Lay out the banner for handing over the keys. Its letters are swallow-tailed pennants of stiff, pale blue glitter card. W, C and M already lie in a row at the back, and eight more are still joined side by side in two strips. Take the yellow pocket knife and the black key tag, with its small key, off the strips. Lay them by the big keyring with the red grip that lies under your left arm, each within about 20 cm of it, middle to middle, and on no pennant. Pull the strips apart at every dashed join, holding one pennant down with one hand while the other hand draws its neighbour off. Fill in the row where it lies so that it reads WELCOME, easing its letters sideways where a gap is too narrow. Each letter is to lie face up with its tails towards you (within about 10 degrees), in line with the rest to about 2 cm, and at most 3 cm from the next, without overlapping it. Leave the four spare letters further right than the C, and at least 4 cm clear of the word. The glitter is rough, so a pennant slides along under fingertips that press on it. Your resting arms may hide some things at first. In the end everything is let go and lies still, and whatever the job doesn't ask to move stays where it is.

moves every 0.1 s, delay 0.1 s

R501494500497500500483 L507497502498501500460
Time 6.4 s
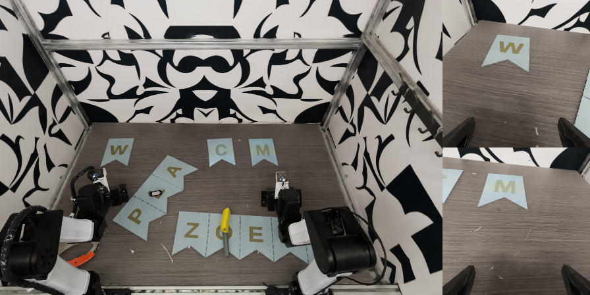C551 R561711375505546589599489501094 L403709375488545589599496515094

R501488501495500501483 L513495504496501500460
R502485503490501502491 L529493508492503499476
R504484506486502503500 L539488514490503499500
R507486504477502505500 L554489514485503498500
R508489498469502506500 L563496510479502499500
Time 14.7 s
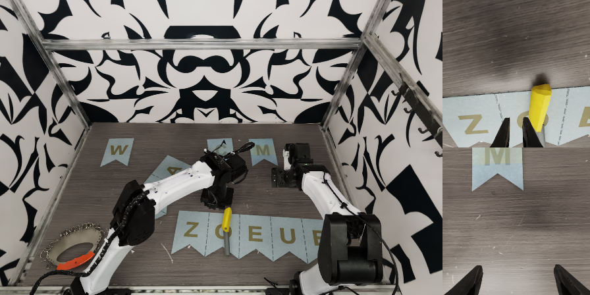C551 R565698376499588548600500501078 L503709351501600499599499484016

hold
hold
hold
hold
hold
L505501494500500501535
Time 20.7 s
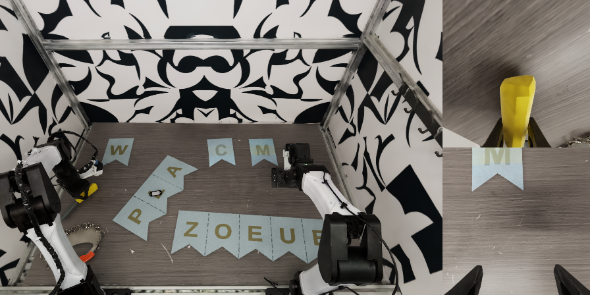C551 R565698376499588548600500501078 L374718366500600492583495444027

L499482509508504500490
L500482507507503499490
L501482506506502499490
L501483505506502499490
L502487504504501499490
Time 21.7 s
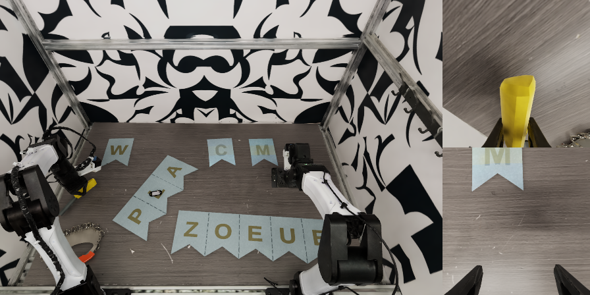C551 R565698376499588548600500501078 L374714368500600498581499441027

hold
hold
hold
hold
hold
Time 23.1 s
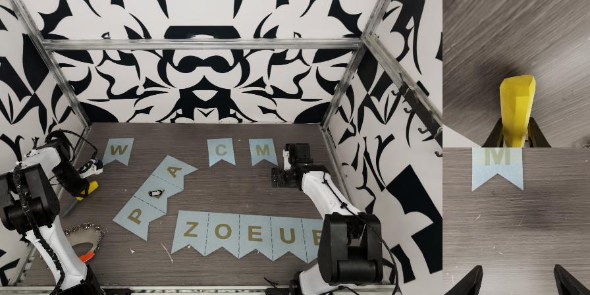C551 R565698376499588548600500501078 L373718368500600499581499441032

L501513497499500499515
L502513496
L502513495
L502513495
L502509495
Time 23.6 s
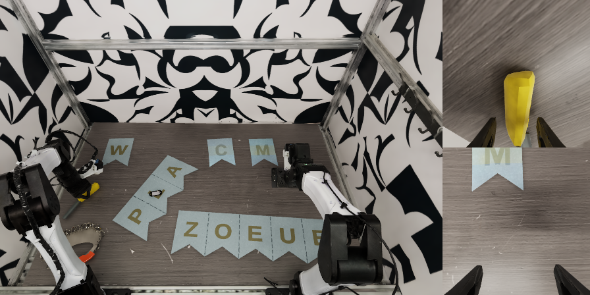C551 R565698376499588548600500501078 L374720368500600499581499441046

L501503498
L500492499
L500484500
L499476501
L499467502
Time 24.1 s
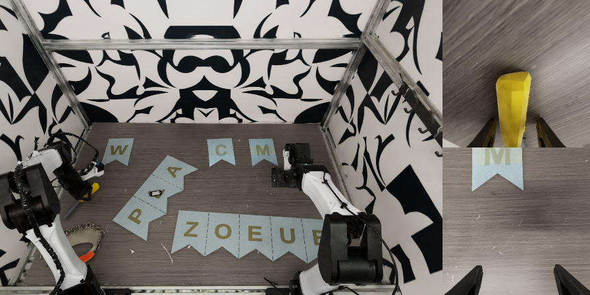C551 R565698376499588548600500501078 L374720368501600497581498441046

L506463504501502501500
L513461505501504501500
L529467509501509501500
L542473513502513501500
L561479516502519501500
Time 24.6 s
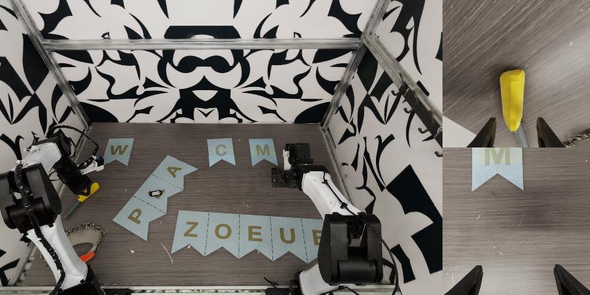C551 R565698376499588548600500501078 L379713371501600496577497436046

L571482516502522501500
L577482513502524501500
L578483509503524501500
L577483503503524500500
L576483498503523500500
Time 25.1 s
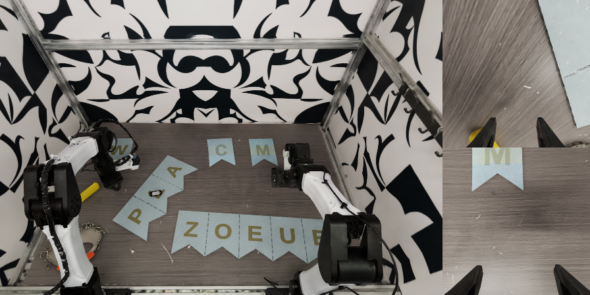C551 R565698376499588548600500501078 L411713376500600496552496415046

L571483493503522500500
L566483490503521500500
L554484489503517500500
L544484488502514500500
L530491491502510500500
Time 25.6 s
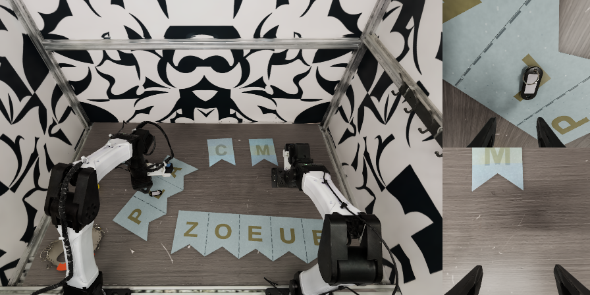C551 R565698376499588548600500501078 L437713373499600496527497404046

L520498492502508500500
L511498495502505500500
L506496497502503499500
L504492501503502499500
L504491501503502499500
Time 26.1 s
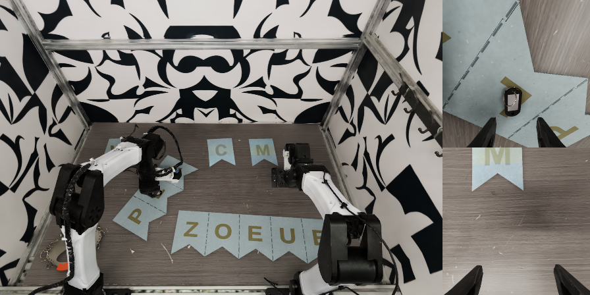C551 R565698376499588548600500501078 L441714371499600495522496402046

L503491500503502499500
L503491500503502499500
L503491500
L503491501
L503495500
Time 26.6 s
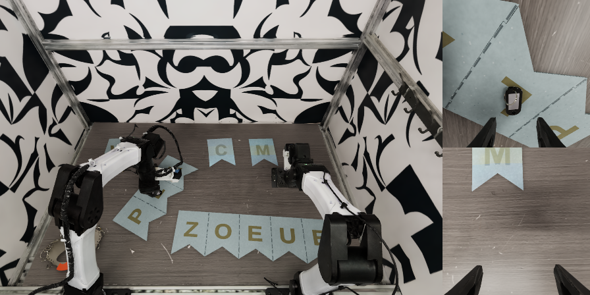C551 R565698376499588548600500501078 L442712371499600497520498402046

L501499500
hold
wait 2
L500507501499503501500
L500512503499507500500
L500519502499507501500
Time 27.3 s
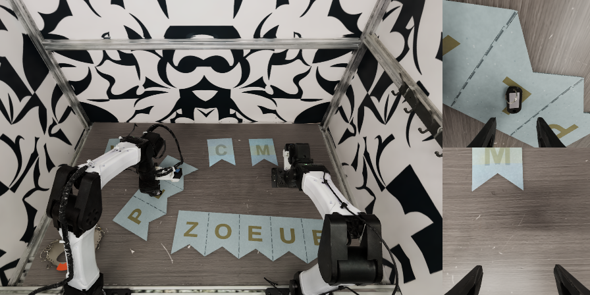C551 R565698376499588548600500501078 L442712371500600499518499402046

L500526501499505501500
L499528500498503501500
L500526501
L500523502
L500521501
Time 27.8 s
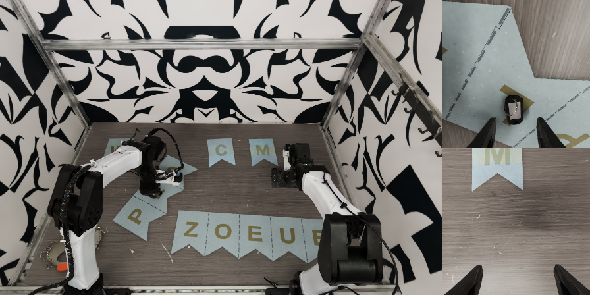C551 R565698376499588548600500501078 L442717371500600500513500401046

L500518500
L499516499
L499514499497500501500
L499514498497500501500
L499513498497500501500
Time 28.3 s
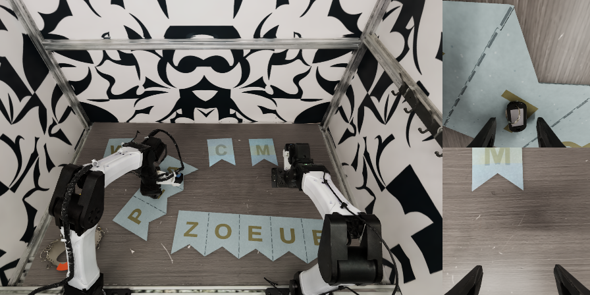C551 R565698376499588548600500501078 L442718372500600501513501401046

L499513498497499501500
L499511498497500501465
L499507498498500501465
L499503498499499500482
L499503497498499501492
